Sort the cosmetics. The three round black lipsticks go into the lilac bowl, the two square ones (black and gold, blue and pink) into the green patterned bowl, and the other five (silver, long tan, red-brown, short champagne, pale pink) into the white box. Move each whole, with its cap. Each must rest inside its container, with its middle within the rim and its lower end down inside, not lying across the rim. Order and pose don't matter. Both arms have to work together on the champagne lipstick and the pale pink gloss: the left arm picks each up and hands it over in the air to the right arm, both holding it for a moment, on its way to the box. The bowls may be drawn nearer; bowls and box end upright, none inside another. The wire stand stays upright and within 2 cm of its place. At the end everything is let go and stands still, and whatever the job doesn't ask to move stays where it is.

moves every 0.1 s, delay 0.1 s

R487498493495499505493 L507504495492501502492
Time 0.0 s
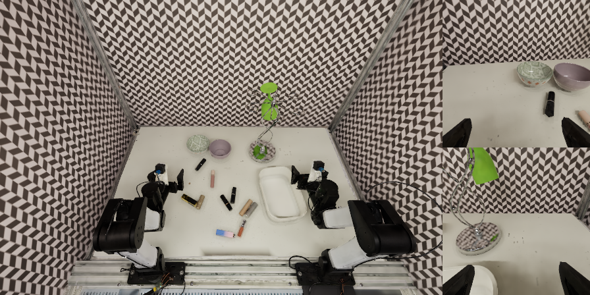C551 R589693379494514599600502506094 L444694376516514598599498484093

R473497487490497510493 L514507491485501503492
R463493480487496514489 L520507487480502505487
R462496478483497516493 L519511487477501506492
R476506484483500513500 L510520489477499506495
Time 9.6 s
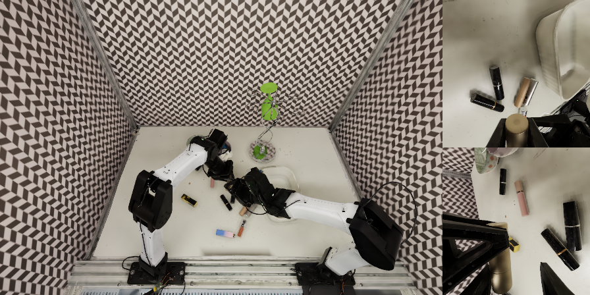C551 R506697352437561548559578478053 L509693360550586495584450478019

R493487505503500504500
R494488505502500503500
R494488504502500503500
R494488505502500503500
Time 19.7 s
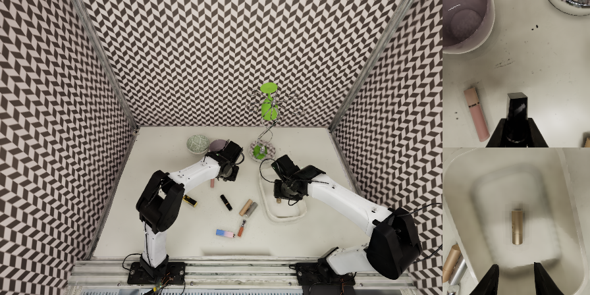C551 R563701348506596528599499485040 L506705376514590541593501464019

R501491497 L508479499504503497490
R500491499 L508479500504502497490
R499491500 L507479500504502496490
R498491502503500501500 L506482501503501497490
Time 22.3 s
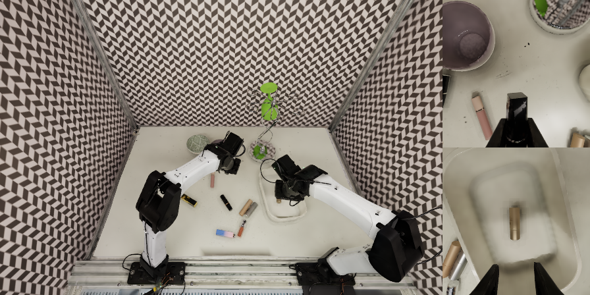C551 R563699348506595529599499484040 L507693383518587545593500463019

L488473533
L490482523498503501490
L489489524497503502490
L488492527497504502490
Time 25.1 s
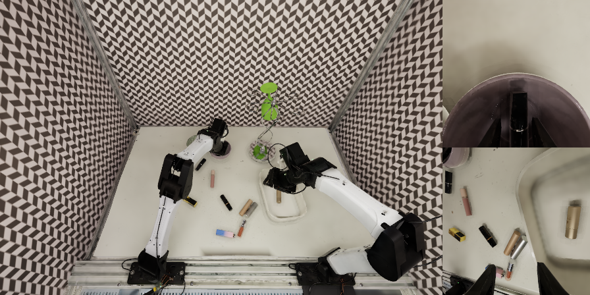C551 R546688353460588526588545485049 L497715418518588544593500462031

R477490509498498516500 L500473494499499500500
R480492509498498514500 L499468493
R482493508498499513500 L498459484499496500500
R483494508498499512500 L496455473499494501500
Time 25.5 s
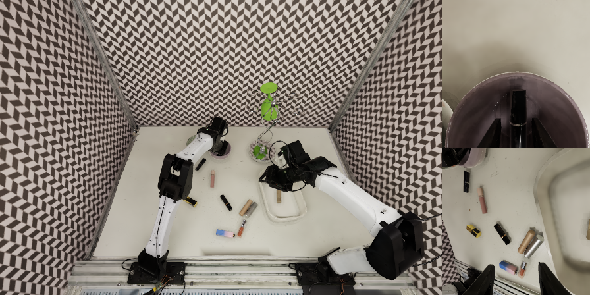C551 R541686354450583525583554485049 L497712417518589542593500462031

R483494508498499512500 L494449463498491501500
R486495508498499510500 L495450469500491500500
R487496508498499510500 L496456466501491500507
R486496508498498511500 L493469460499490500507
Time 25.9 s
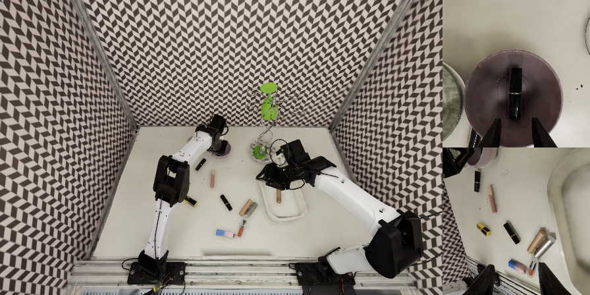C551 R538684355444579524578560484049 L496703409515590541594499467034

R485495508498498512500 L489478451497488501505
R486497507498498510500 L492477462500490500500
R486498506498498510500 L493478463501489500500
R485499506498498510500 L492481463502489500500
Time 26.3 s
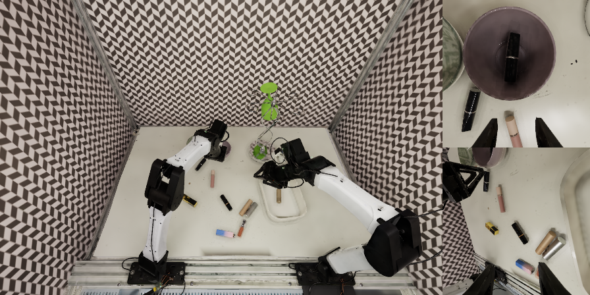C551 R536682356438575524574566484049 L493702395511592537596499474038

R484499506497498511500 L491487457501488500500
R487502505497498510500 L493485467503489500500
R486504505497498510500 L494488470504489499500
R486505504497498510500 L493492470504488499500
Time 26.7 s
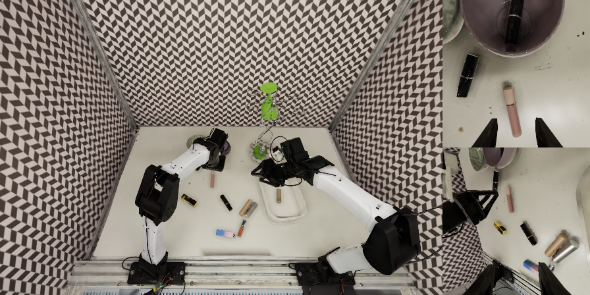C551 R532681358433570524569571485049 L491703383507594534598500481038

R486506504496498510500 L492498465503488500500
R487506504496498509500 L494495472503489500500
R488506503497498509500 L496496482504490499500
R489507503497498508500 L496498490505490499500
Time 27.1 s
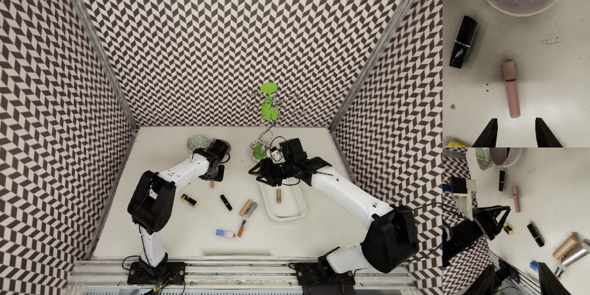C551 R530681359429566524564575484049 L489708372503595532599501488038

R490507502497498508500 L495500492504491499500
R490506503498498507500 L496498493504492500500
R491507502498497506500 L498495495505493499500
R492507502498497505500 L498493496505494499500
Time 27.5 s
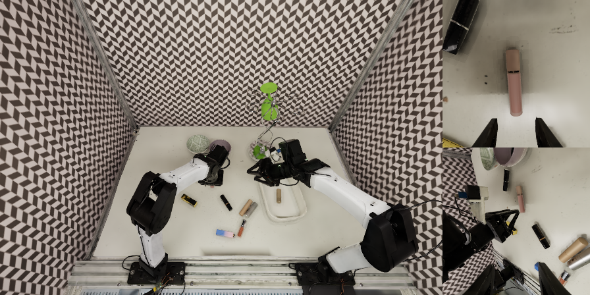C551 R528681360426562524560578483049 L488712370501595531600501493038

R493507501497497505500 L498493496505495500500
R494508501497498505500 L497491496505495500500
R494508500497498505500 L498491496504495500500
R494509500497498504500 L497491496504495500500
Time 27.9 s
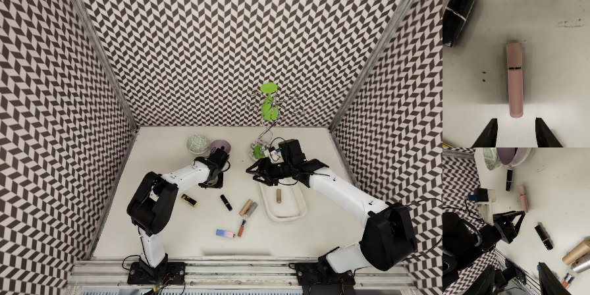C551 R527681360424561524558580483049 L488715368500595531600501496038

R495507500497498504500 L498489498504496500500
R496507501498497503500 L498488498504496500500
R496508500498497503500 L498487499504497500500
R497508500497497502500 L498487499504497500500
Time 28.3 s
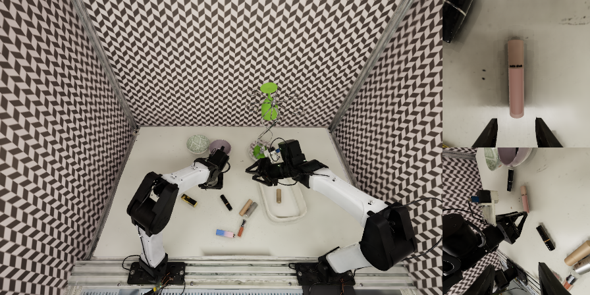C551 R527681360423559524557580483049 L488716368500595532600501497038

R497507499498498502500 L498487498504498500500
R498503499 L498487498504497500500
L498488499503498500500
L498491500
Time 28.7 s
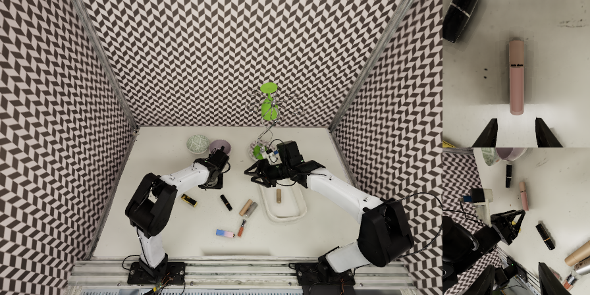C551 R526684360422559521556581482049 L488713368500594535600500498038

L498497499
L498500498
L499501498
hold
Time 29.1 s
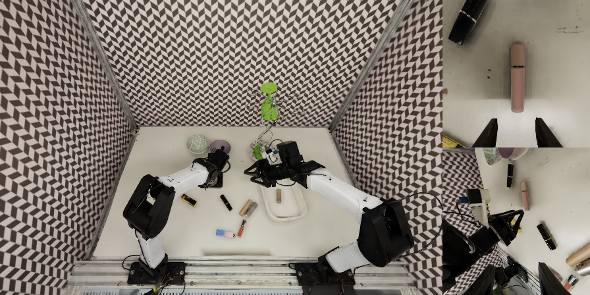C551 R526683360421558521556581483049 L487712368500594535600501500038

hold
hold
hold
hold
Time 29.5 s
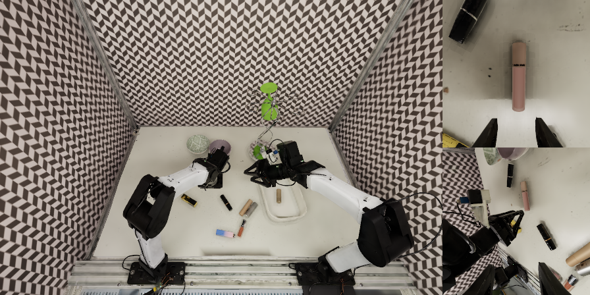C551 R526683360421558521556581483049 L487712368499594535600501500038

L502513507
L503526514501501500500
L503527514
L503533513
L500531512
L499524511
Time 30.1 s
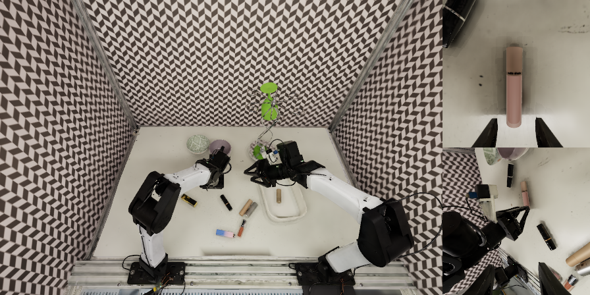C551 R526683360421558521556581483049 L489718371500593536600500499038

L498518508
L497513504
L498511503
L497512502
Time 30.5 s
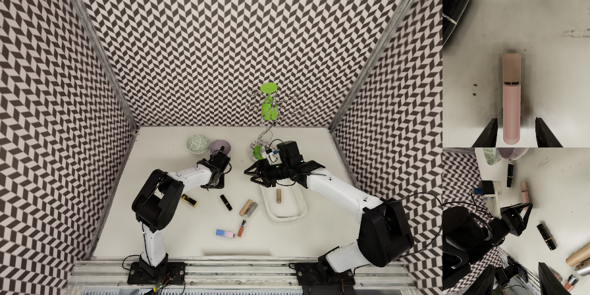C551 R526683360421558521556581483049 L489720372500593537600500499038

L497512502
L497511501498501501462
L498508500498501501462
L500503499499501500483
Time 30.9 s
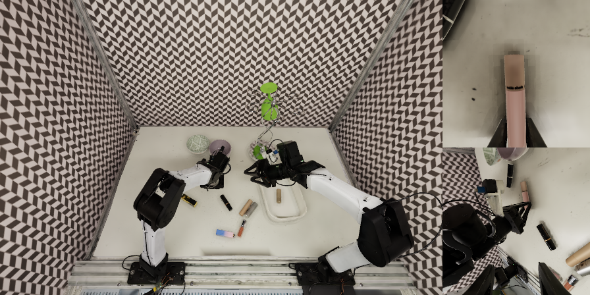C551 R526683360422558521556581483049 L489722373500593536600501499017

L499501498499501500484
L499500498499501500484
L500500498499500500484
L504486493498501497490
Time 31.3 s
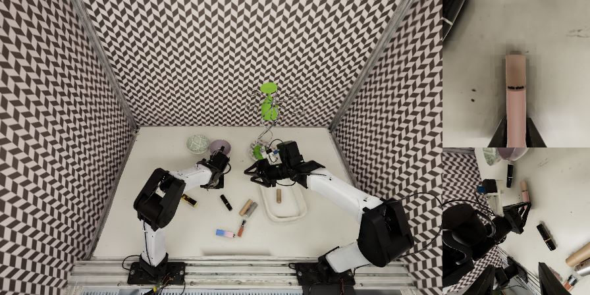C551 R526683360422558521556581483049 L489722373500593536600501498017

L509471489498503495490
L518459480497506488490
L528448474498508482490
L536443471499510477490
L540448466497512475490
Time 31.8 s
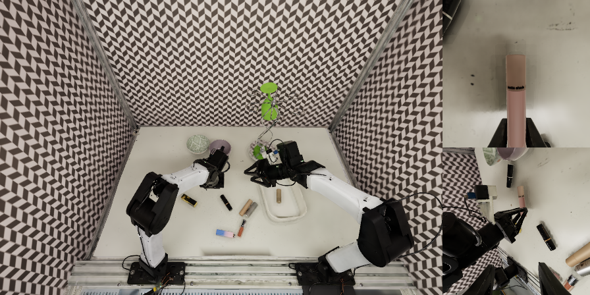C551 R526683360422558521556581483049 L493711368513593534599489493017

L540456460495512475490
L539461458494512476490
L539459458494512475490
L540455460494512474490
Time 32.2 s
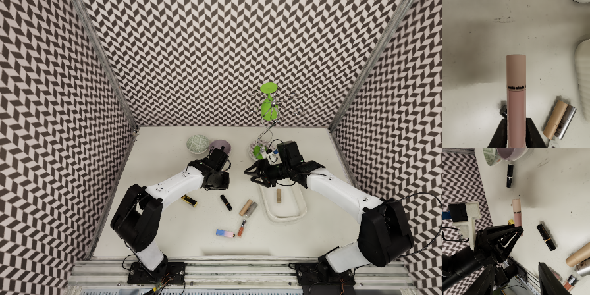C551 R526683360422558521556581483049 L503701358536589529593467482017

L529465471495508480490
L519475481497505487490
L511486489498502492490
L508489492499501494490
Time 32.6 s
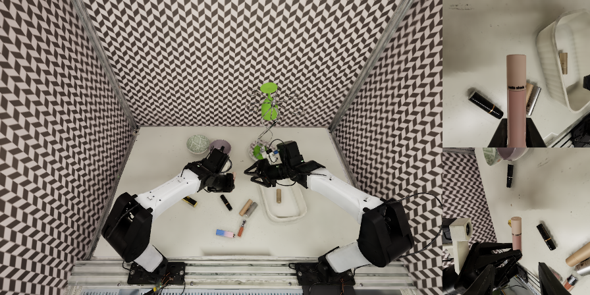C551 R526683360422558521556581483049 L509694353549584523587455479017

L507489493499501495490
L507488495500501495490
L506488496501501496490
L504490498501501497490
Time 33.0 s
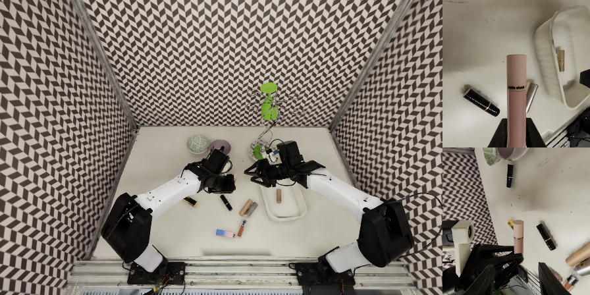C551 R526683360422558521556581483049 L510693351552583521585452479017

L503493500
L501497501
L501498502
L501498502
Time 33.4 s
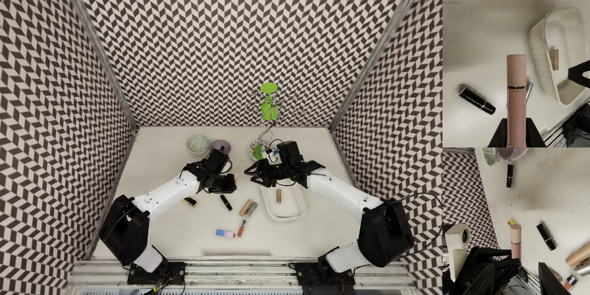C551 R526683360422558521556581483049 L511692351553582521584451478017

L501499502
L501498502
L500499502
L500499502
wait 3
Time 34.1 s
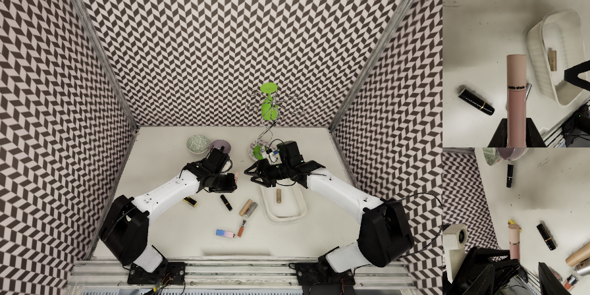C551 R526683360422558521556581483049 L511691351554582522584451478017

L499502500
L499502500
L500502500
L500502500
L500502500
L499502500
R488507506 L499502500
R477515512499501500500 L500502499
R478515514 L500502499
R473518516 L500502500
R472514520
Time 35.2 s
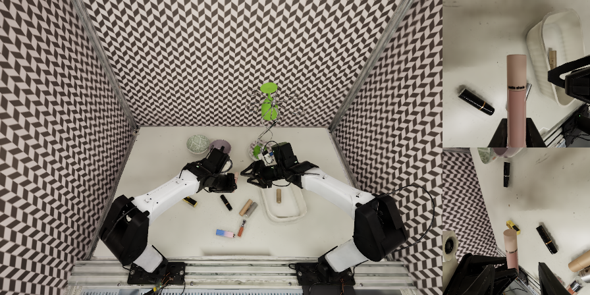C551 R521689361423560519557580479049 L511691351553582522584451478017

R471510520502501501500
R473509519503501502500
R481504515503501502500
R488499513503501502500
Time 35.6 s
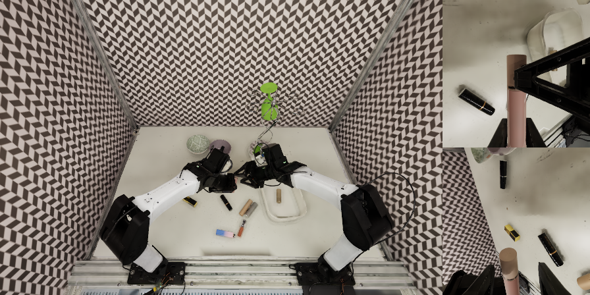C551 R515693363423560519557579479049 L511692351553582522584451478017

R491497511503501501500
R492497510
R493499509
R493499508
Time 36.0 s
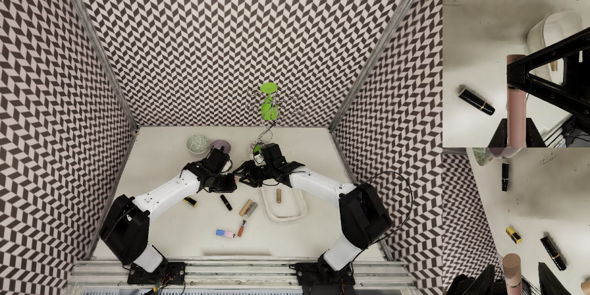C551 R514692365423560521556580479049 L511692351553582522584451478017

R494500506502500501460
R496500503501500501460
R498500501500500500469
R498499501500499501484
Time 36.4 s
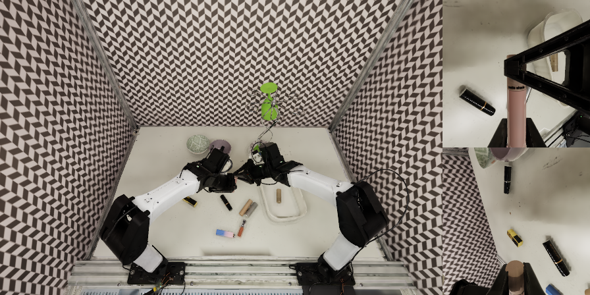C551 R513693366423559521556580480017 L511692351553582522585451478017

R499499501500499501484
R499499500500499500484
hold
hold
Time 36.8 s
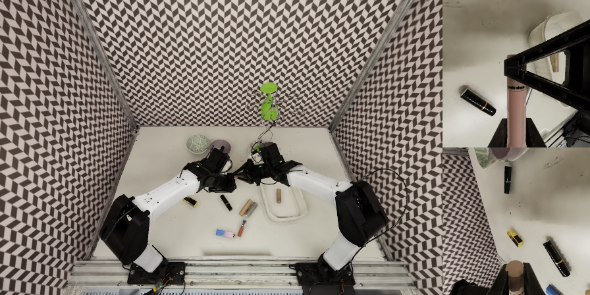C551 R513693366422559521556580480017 L511692351552582522585452479017

L501500499500500499534
L501500499500500499534
L501500499500500499527
R501501498
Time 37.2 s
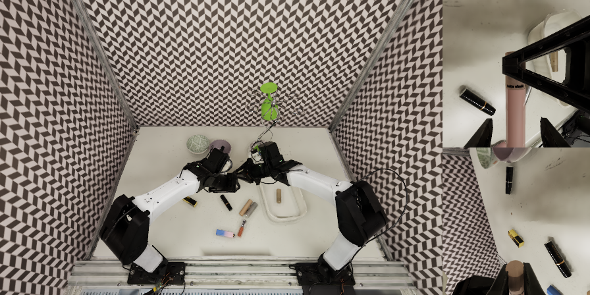C551 R513692367422559522556581481017 L511692351553582522584451478049

R501502498
R501503498
R501502498
R501502498 L491489495
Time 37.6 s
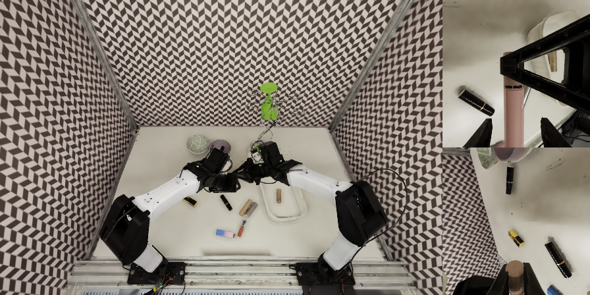C551 R513692367422559521556581481017 L511691351554581522584451478050

R501502498 L482478491
R501502498 L481476490
R516501499500500494490 L481481488500496503500
R531500499500500487490 L484490488499493506500
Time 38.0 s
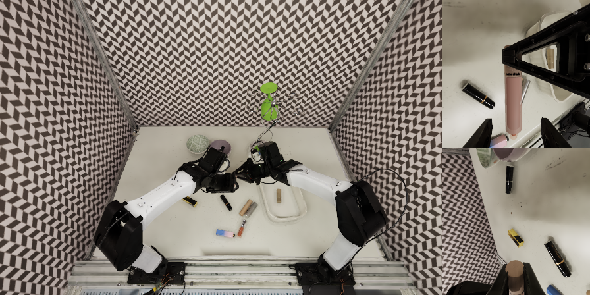C551 R513693366423560520557580481017 L508686349554581523584450479050

R533498499500500486490 L486496490499492507500
R541494499502501483490 L489505491498487510500
R545494493503500481490 L492512493498484512500
R543494491503500482490 L492515495498483512500
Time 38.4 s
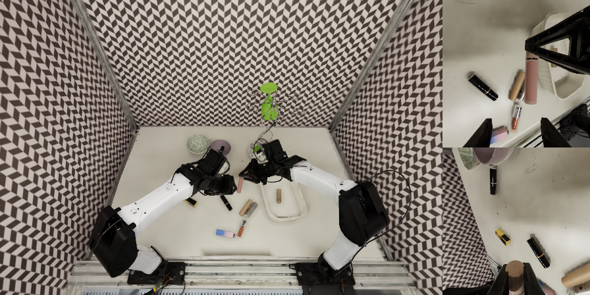C551 R523694365432571518568570480017 L507686345547584526588455485050

R546495489503500480490 L491520499498480513496
R548498488502500479490 L490525501497478514500
R545499488502500480490 L490527502497479514500
R548500487502500479490 L490526501497479515500
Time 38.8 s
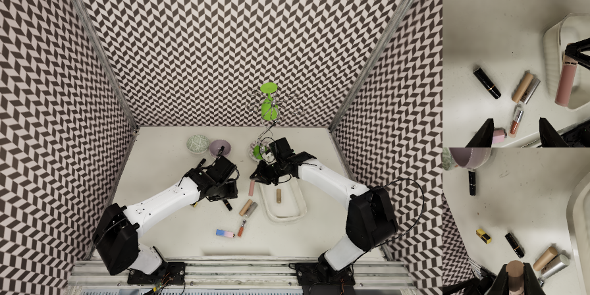C551 R535695362445582517580557481017 L508692344534589530593464500046

R549501486502500478490 L489524503498478515500
R546501487502500480490 L490520504499480514500
R548503486502500479490 L491518505500479514500
R550507483502500477490 L490517506500478514500
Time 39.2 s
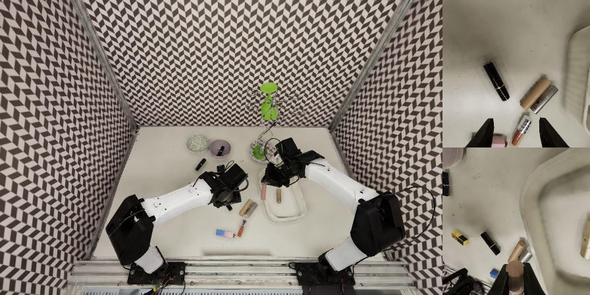C551 R546696360460590518589543483017 L508699343518593532596476516046

R547509483501501479490 L490515505500480513500
R548513481500501478490 L488517505500480514500
R546515482500501478490 L486516505500480515500
R543515483500501479490 L487515505500482514500
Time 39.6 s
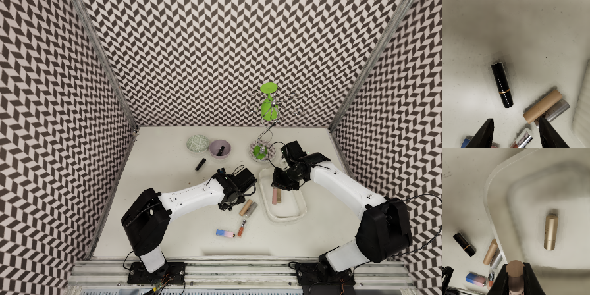C551 R557699355477596518595526484017 L508705344504594533593485532046

R535510487501501483490 L487511503500486512500
R529509490501501486490 L485508502500487512500
R524510492501501487490 L485506502500489511500
R522511493501502488490 L487507503500490511500
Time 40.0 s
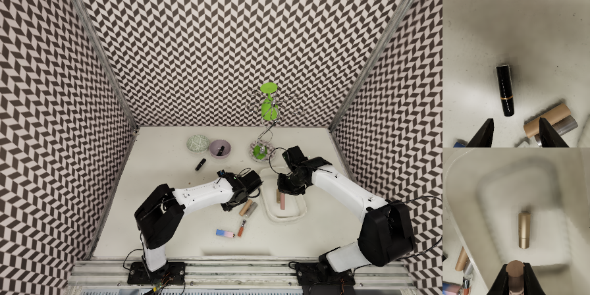C551 R564703352489598517598514486017 L509708346495594532590490543046

R519510494502502489490 L486507502500491511500
R517508496502502490490 L486506501500492511500
R516507497502502491490 L486504501500493510500
R514506498502501492490 L486504501500494510500
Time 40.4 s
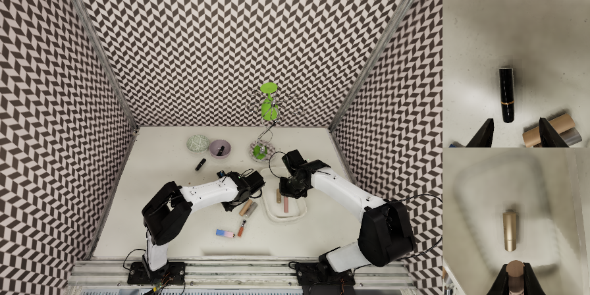C551 R568706351496598517599507485017 L508711346489594531587493550046

R514507497502501492490 L486504501500494510500
R513507496502501492490 L487504501499495510500
R511505496501501493490 L487503500499496509500
R509503497501501494490 L487501499500497509500
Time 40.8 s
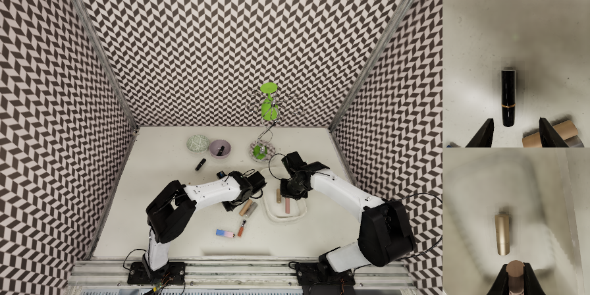C551 R569708351500598518599503485017 L508712347486594531585495553046

R508501497501501495490 L487500499500498508500
R508501497501501496490 L487500499500499508500
R507501497501502496490 L488500499500499508500
R508501496501502496490 L489501499500499507500
